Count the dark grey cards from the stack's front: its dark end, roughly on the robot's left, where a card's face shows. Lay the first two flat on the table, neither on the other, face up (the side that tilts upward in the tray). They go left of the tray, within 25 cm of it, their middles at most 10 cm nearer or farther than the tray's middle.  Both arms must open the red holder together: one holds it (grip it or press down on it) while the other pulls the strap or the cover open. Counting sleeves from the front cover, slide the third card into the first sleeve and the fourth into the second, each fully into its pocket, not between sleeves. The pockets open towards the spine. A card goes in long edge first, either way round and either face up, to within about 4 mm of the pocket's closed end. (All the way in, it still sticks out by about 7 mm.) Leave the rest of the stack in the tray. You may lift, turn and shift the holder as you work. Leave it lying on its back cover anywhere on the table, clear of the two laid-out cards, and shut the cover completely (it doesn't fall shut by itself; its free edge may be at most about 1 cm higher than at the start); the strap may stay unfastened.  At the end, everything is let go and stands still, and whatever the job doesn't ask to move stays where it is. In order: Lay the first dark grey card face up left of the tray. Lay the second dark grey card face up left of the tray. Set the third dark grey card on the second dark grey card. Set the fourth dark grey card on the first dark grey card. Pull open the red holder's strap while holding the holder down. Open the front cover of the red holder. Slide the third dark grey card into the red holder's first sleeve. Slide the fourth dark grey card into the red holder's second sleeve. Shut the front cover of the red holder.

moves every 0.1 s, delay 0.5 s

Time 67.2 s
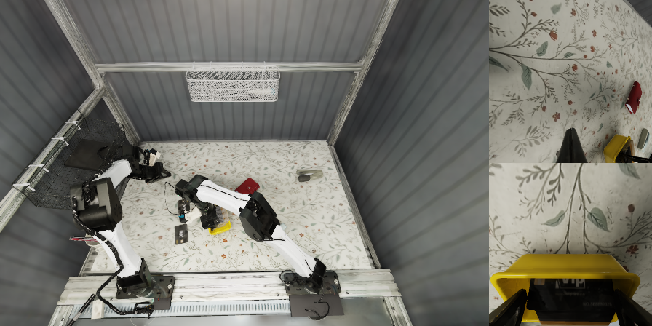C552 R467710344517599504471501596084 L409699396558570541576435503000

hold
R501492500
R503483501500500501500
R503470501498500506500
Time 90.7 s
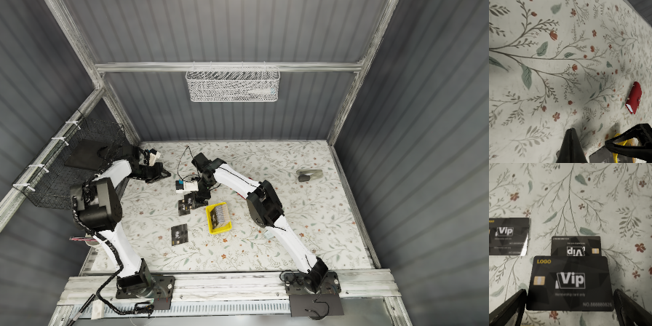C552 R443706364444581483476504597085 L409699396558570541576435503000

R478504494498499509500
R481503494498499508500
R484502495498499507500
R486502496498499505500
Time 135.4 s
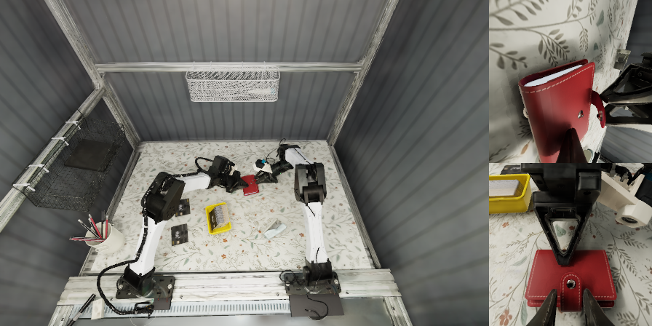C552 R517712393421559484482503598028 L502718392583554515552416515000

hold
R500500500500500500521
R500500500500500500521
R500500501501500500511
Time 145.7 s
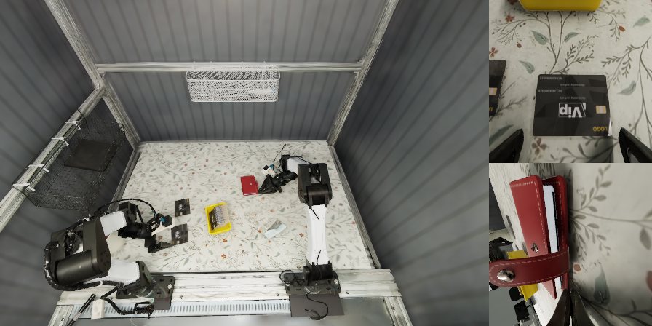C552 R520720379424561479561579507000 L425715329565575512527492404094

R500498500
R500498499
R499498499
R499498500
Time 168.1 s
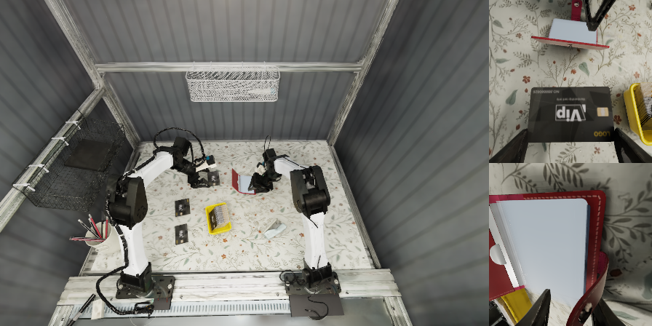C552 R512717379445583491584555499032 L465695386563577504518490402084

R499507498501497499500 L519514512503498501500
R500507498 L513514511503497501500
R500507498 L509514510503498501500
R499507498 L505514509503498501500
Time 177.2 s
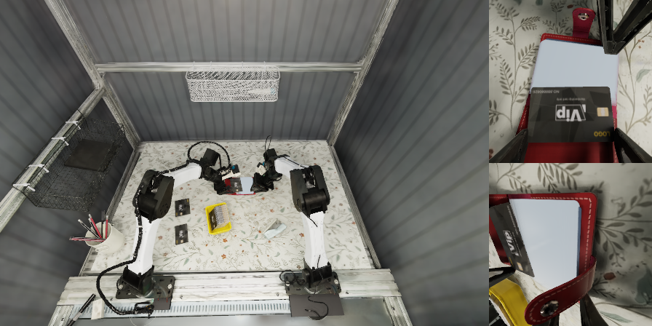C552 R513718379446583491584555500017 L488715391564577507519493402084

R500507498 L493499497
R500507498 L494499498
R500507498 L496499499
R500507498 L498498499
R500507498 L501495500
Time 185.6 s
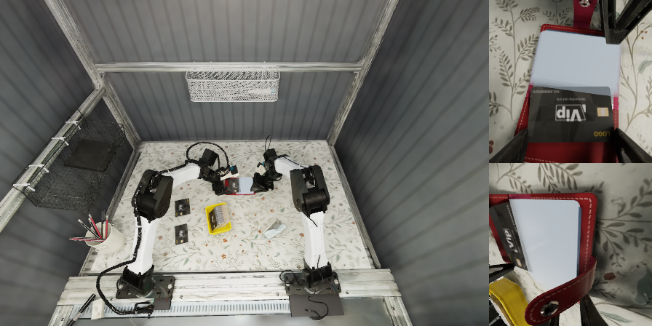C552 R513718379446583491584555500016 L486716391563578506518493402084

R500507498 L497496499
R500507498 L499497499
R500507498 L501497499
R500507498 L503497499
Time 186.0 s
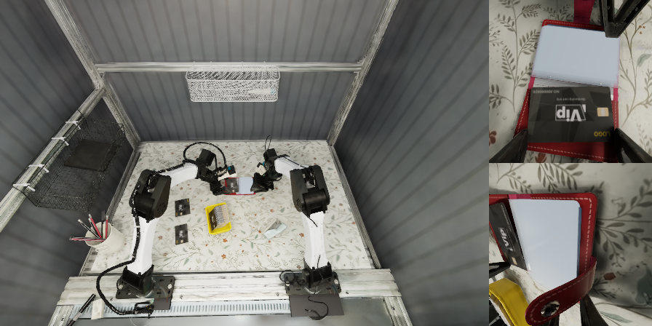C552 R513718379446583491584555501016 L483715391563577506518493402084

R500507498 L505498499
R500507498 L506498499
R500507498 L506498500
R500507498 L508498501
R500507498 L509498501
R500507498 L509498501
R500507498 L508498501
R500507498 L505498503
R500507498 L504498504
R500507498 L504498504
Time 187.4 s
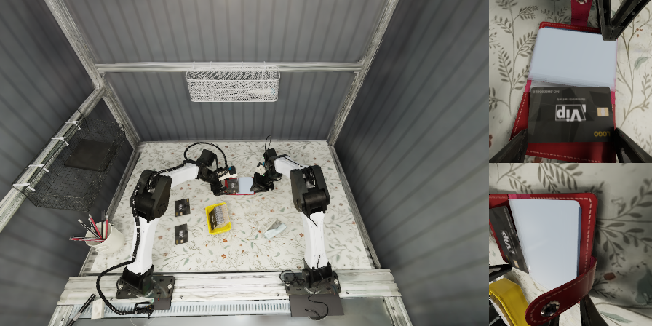C552 R513718379446583491584555501016 L484715390564577506518492402084

R500507498 L500502500
R500507498 L499502500
R500507498
R500507498
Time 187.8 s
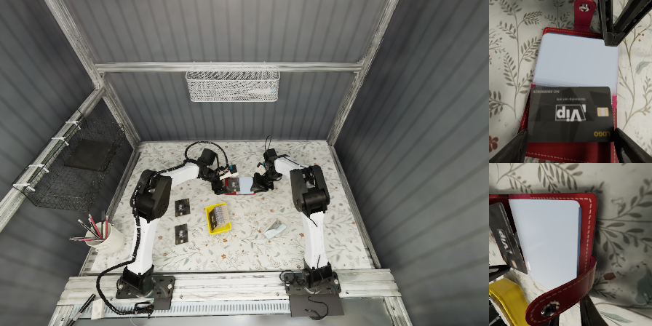C552 R513718379446583491584555501016 L485714391563577507519494402084

R500507498
R500507498
R500507498
R500507498
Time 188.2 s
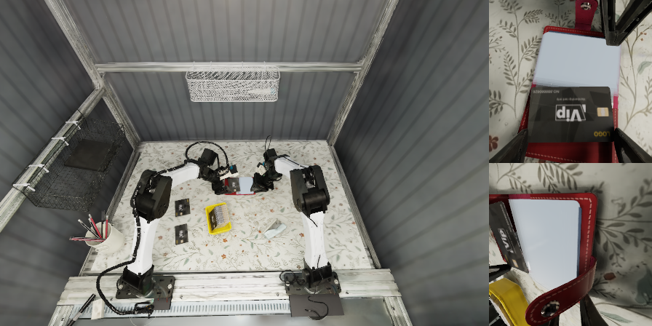C552 R513718379446583491584555501016 L485715391563578508519494402084

R500507498
R500507498
R500507498 L501502500
R500507498 L501502500
R500507498 L502503500
R500507498 L502503500
R500507498 L502503500
R500507498 L502503500
R500507498 L502503499
R500507498 L502503499
R500507498 L501503500
R500507498
R500507498
R500507498
R500507498 L500498501
R500507498 L500498501
R500507498
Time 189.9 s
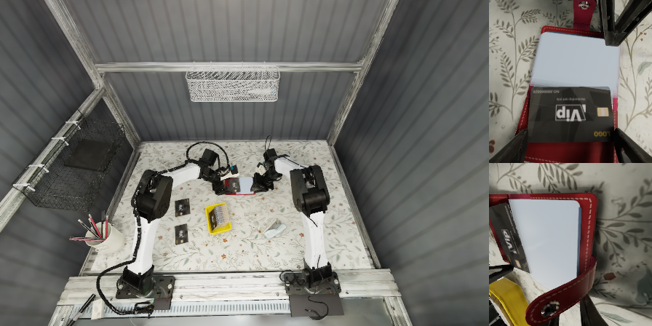C552 R513718379446583491584555501016 L486715391562578507519494402084

R500507498
R500507498
R500507498 L497499502500499500500
R500507498 L495499503
R500507498 L493499504500498500500
R500507498 L492499505
R500507498 L494498505
R500507498 L495498506501498500500
R500507498 L496497507502498500500
R500507498 L496498507502499499500
R500507498 L496498507
R500507498 L495499506
R500507498 L495499505
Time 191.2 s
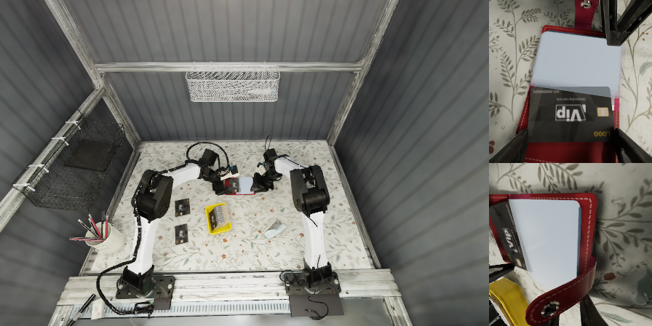C552 R513718379446583491584555501016 L486715391563578508519494402084

R500507498 L495499504
R500507498 L496500504
R500507498 L496500504
R500507498 L496500503
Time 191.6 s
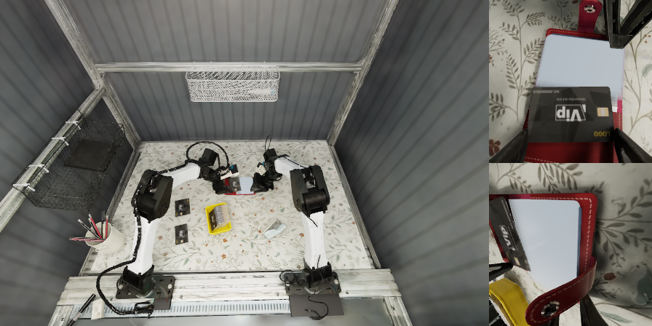C552 R513718379446583491584555501016 L486715392563577509520495402084

R500507498 L498500502
R500507498
R500507498
R500507498
R500507498
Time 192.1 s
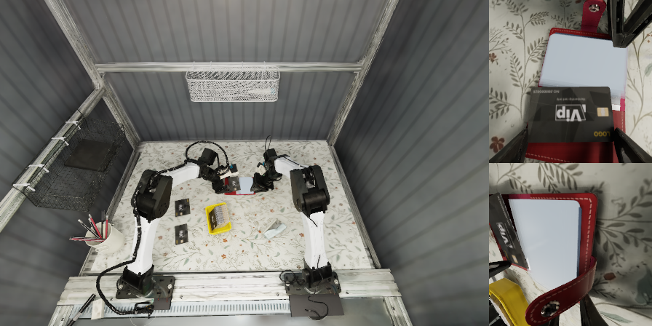C552 R513718379446583491584555501016 L485715393563577510521495402084

R500507498
R500507498
R500507498
R500507498
R500507498
R500507498 L501501496499500501500
R500507498 L502502494498500501500
R500507498 L503502493
R500507498 L503502493498501501500
R500507498 L503502493
R500507498 L503502493
R500507498 L502502493
R500507498 L502502494
R500507498 L502502494
R500507498 L501502494
R500507498 L501502494
R500507498 L500501495
R500507498 L499501497
R500507498 L499500498
R500507498
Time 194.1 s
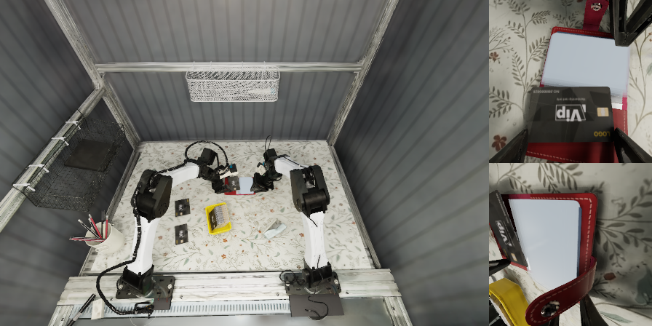C552 R513718379446583491584555501016 L485715393563577510520495402084

R500507498
R500507498
R500506498
R500507498 L498499503501499500500
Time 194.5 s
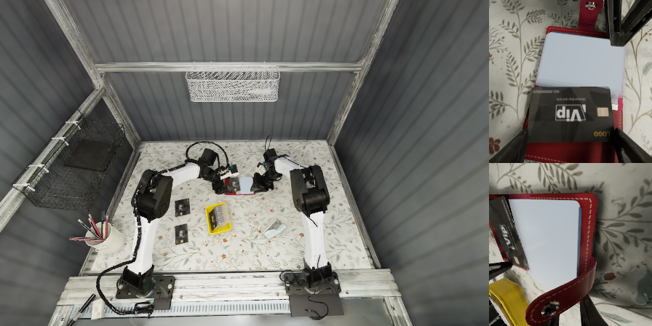C552 R513718379446583491584555501016 L486715392563577508520494402084

R500507498 L497498506
R500507498 L497498506502498499500
R500507498 L497498506
R500507498 L497498506
R500507498 L498497506
R500506498 L498497506
R500507498 L499497505
R500507498 L499497503
R500507498 L499498503
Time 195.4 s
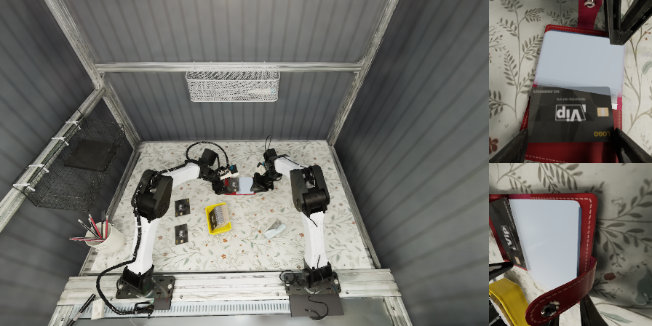C552 R513718379446583491584555501016 L486716392563578508520494402084

R500507498 L499498502
R500507498 L499498501
R500507498 L499498501
R500507498 L499498501
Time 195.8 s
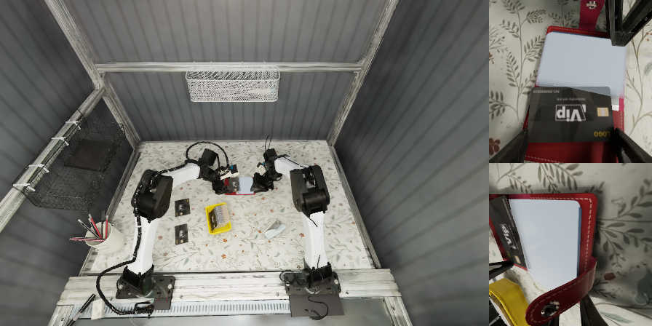C552 R513718379446583491584555501016 L486715392563577509520495402084

R500507498 L499498501
R500507498 L499498501
R500507498 L499498501
R500507498 L499498501
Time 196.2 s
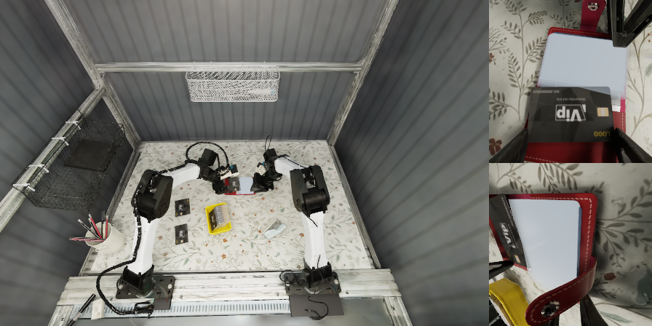C552 R513718379446583491584555501016 L486715393563577510520495402084

R500507498 L499498501
R500507498 L500498500
R500507498 L500498500
R500507498 L500498500
R500507498 L498498501
R500506498 L497498502
R500507498 L497498502
R500507498 L499497501
R500507498 L501497499500501499500
R500507498 L503496498
R500507498 L503496498
R500507498 L502497498
R500507498 L503496498
R500507498 L503497499
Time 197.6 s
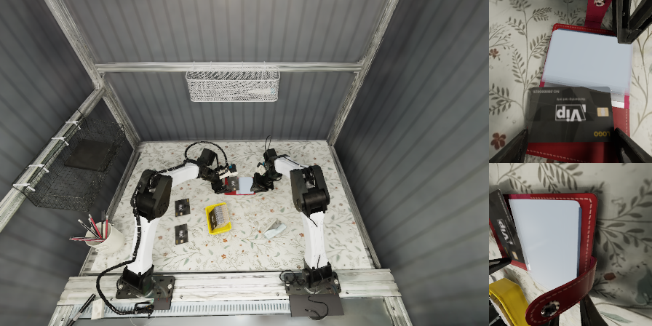C552 R513718379446583491584555501016 L484715393563577510522495402084

R500507498 L502497498
R500507498 L502497499
R500507498 L502497499
R500506498 L502497499
R500507498 L502498499
R500507498 L502498500
R500507498 L501498500
R500507498
R500507498
R500507498
R500507498
R500507498
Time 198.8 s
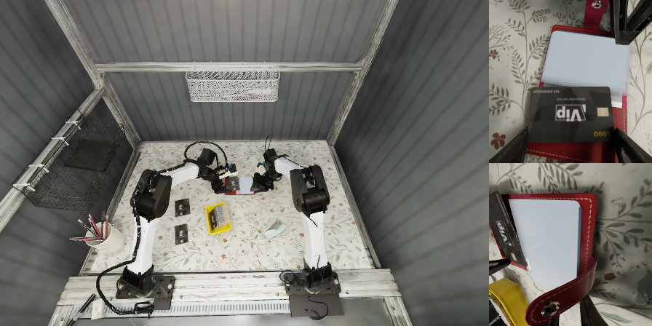C552 R513718379446583491584555501016 L485715393563577510521495402084

R500507498 L502500500500501500500
R500507498 L504500499501502500500
R500507498 L505500498501503500500
R500507498 L504502497501503500500
R500507498 L503502497
R500507498 L503502497
R500507498 L503503497
R500507498 L503503498
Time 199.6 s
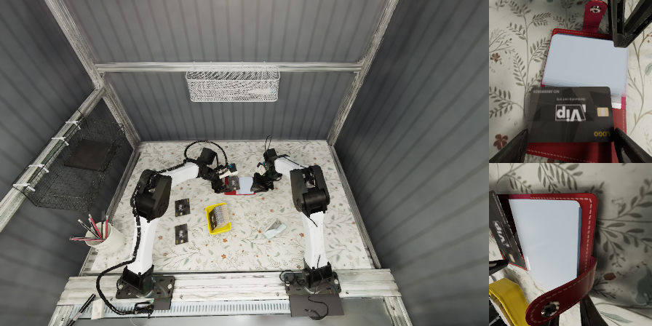C552 R513718379446583491584555501016 L485714393564576510520496402084

R500507498 L503503498
R500507498 L503502498
R500507498 L502503498
R500507498 L501502499
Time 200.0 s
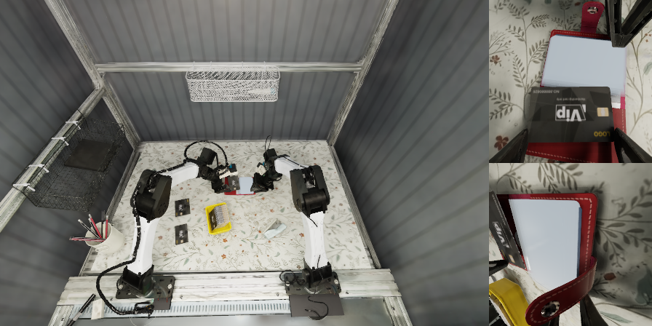C552 R513718379446583491584555501016 L485714393564576509519496402084

R500507498 L500502500
R500507498 L499502500
R500507498 L499502500
R500507498 L500502500
R500507498 L500502500
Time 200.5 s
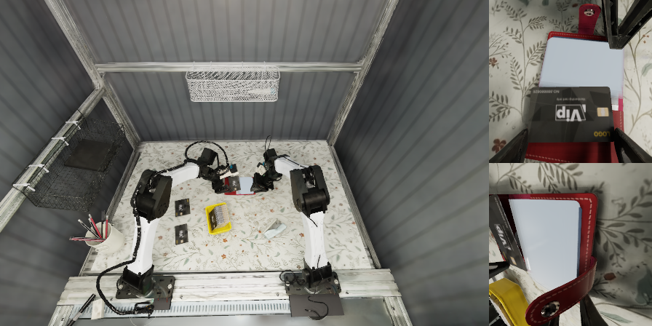C552 R513718379446583491584555501016 L486714392564576509518497402084

R500507498 L499502500
R500507498 L499502500
R500507498 L499502500
R500507498 L500502500
R500507498 L496502498498499502500
R500507498 L492502496496498503500
R500507498 L489503495496498503500
R500507498 L486503495496498502500
R500507498 L491502496497498502500
R500507498 L495502496498499502500
R500506498 L499499498
R500507498 L501499498
R500507498 L502499499
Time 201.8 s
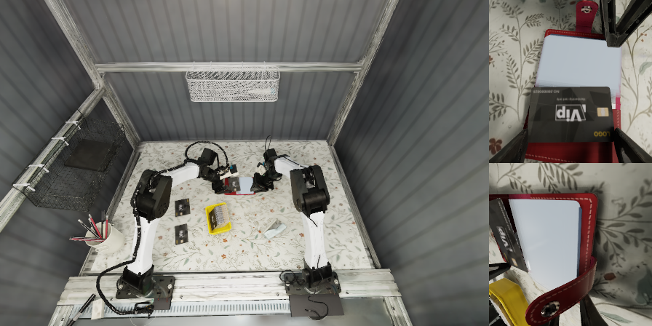C552 R513718379446583491584555501016 L486714392564577508518495402084

R500507498 L503499500
R500507498 L505499500
R500507498 L507499500
R500507498 L507499501
R500507498 L507500502499497502500
R500506498 L504501503499497502500
R500507498 L504501503
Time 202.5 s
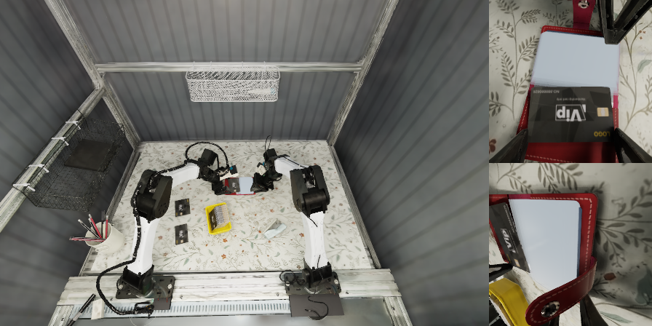C552 R513718379446583491584555501016 L486715391563577507518494402084

R500507498 L504501503
R500507498 L504501503
R500507498 L504501503
R500507498 L504502503
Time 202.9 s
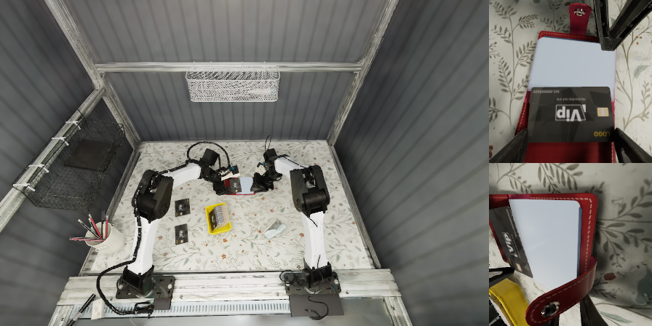C552 R513718379446583491584555501016 L487715390563577506518494402084

R500506498 L504502502
R500507498 L504503501
R500507498 L504503501
R500507498 L503503500
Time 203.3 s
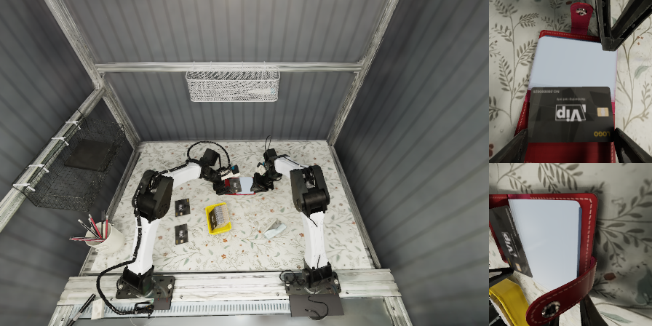C552 R513718379446583491584555501016 L487714390562578507519493402084

R500507498 L497502501
R500507498 L495502501
R500506498 L495502501
R500507498 L496502500
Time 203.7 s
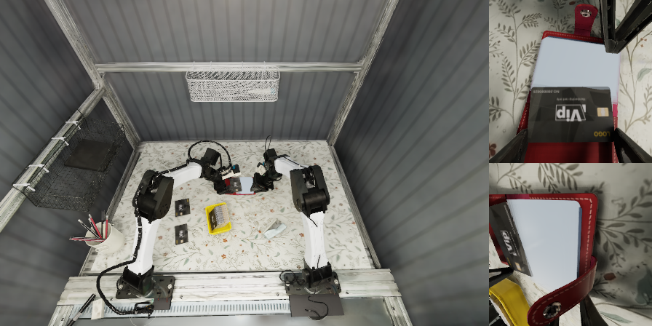C552 R513718379446583491584555501016 L488714391562578508520494402084

R500507498 L497502499
R500507498 L498502499
R500507498 L498502498
R500506498 L498502499
R500507498 L498502498
R500507498 L498502498
R500507498 L498501499
R500507498 L499501499
R500507498 L499501499
R500507498 L499502498
R500507498 L499501499
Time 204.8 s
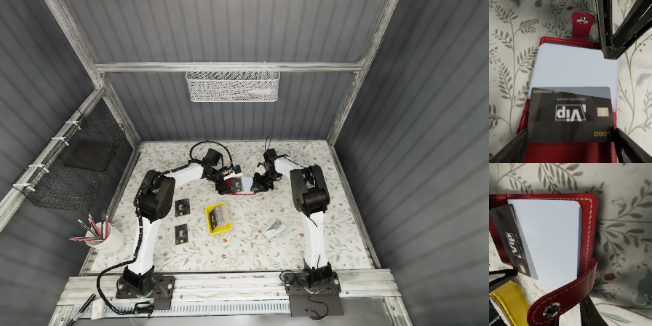C552 R513718379446583491584555501016 L490714391562578507519494402084

R500507498 L500501498499501500500
R500507498 L501501498
R500507498 L503501497499502500500
R500507498 L504501497500503501500
R500507498 L505500497500504501500
R500507498 L506500498500505500500
R500507498 L507500499499506500500
R500507498 L507500500500507500500
R500506498 L508500500500507500500
R499506498 L507500500500507500500
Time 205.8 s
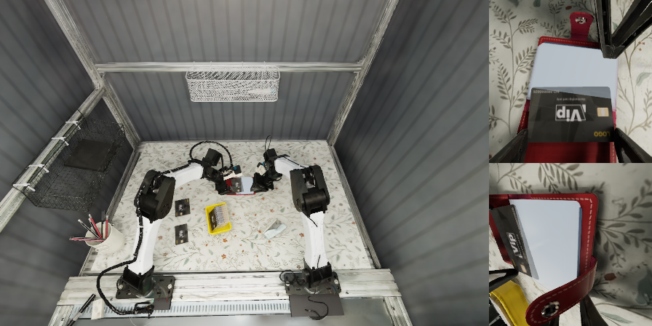C552 R513718379445583491584555501016 L490715391562578507518494402084

R499506498501499498505 L508500500500507500500
R498505498501499499505 L508500500500507500500
R499506498 L510500500500506500500
R499506498 L512501500500505499500
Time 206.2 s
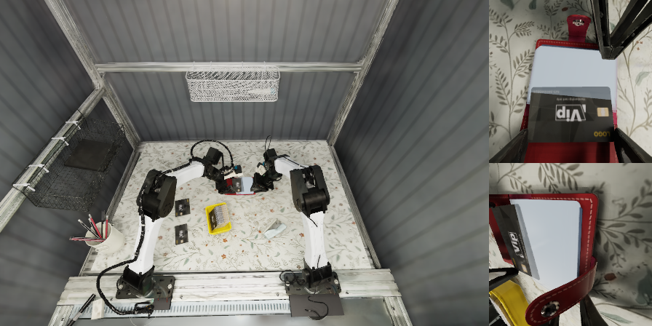C552 R513718380445583491584555501016 L491715391563578503513493401084

R500507498 L511501499500503499500
R500506498 L513501499500502499500
R500506498 L514501499500502498500
R500507498 L514501499
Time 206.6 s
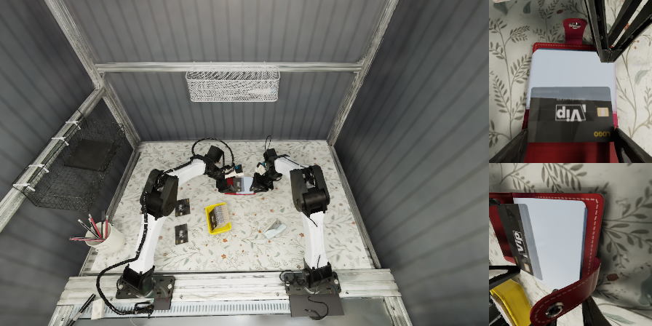C552 R512718380445583491583556501020 L492715392563578499507493400084

R500507498501499497500 L514501498
R500506498501499497500 L513501498
R500506498 L512501498
R500507498 L512501498
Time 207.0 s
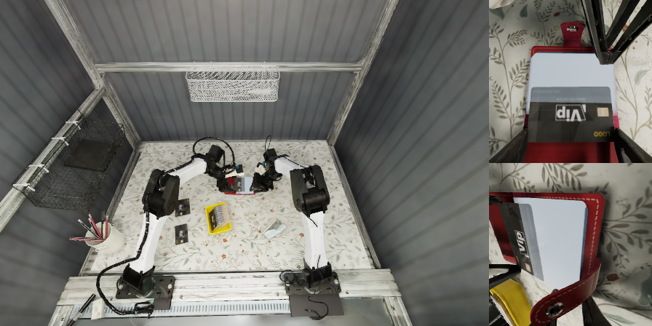C552 R512718380445583491583556501020 L493715392563578497504493400084

R500507498 L512501498
R500507498 L511501498
R500506498 L510501498
R500506498 L507501498
R500507497 L505500498
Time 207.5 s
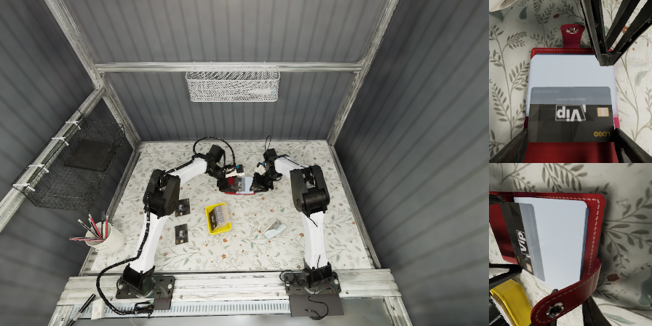C552 R512718380444583491583556501020 L493715392563577497503493400084

R500506497 L501500498
R500506497 L496500499
R500507497 L496500500
R500507497 L496500500
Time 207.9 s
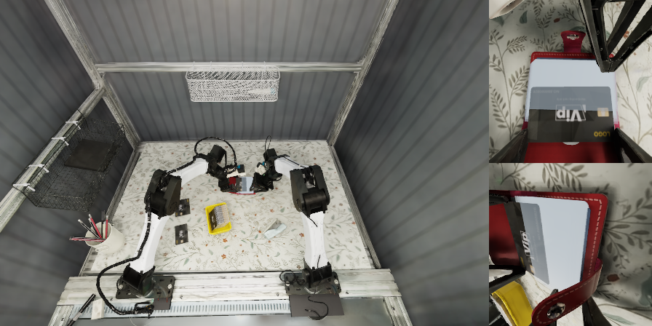C552 R512718380444583491583556501020 L496715392564576497503493400084

R500506497 L496500500
R500506497 L496500500
R500506497 L496500499
R500506497 L496500499
R500506497 L496500499
R500506497 L497500499
R500507497 L498500499
R500507497 L499499499
R500507497 L500499499500500500514
R500506497 L501498499500500499509
R500506497 L498495500
R500507497 L495492500
R500506497 L495491500
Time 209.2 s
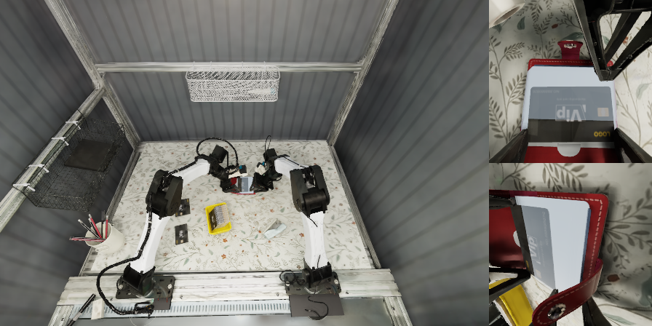C552 R512718380444583491583556501020 L497715392565576497503493400084

R500506497 L494490501500500496494
R500507497 L494488502500500492494
R501507497 L495487501499501488488
R501507497 L495486500499501486488
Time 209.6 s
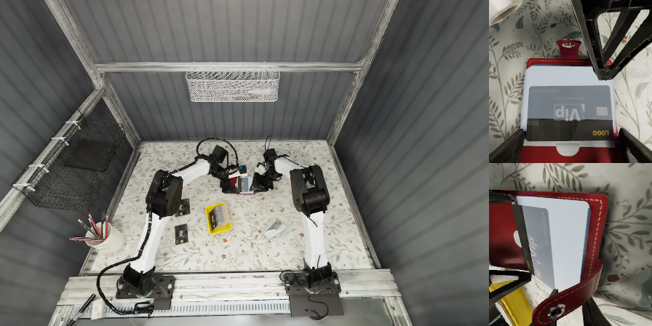C552 R512718380444583491583556501020 L497716392564576496502493400094

R502507497 L495486499498501485488
R502508497 L494485499498501484494
R502508497 L493485499498501483494
R502508497 L493485499498502483494
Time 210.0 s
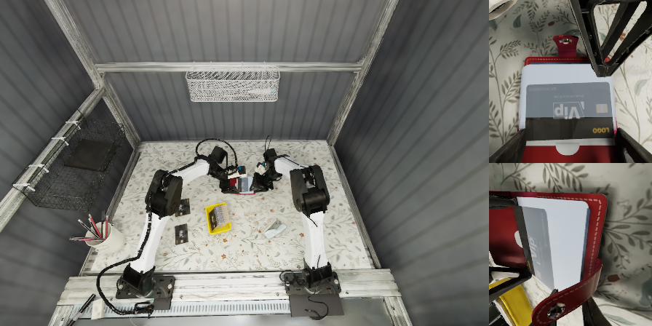C552 R512718380444583491583556501021 L496716391567575495501493400087

R502508497500499497500 L492484499497502483504
R503508497500499497500 L491484500497502483500
R504508497500499497500 L493484500497501486500
R505508497500500496500 L495484500497501489500
